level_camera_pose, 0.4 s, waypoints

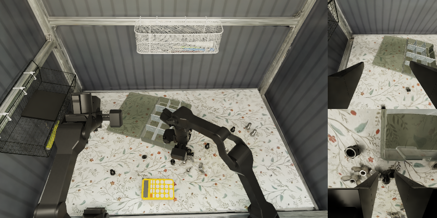R 93 835 440, 13 99 -4, 30 0 95, 29. L -242 595 459, 0 65 76, 100 -1 1, 86. Camera 887, 0 77 63, 100 0 0
R523709360513599496530500595029 L439649365500565576600499501086

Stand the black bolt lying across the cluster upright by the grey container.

R525719359513599496530500595018
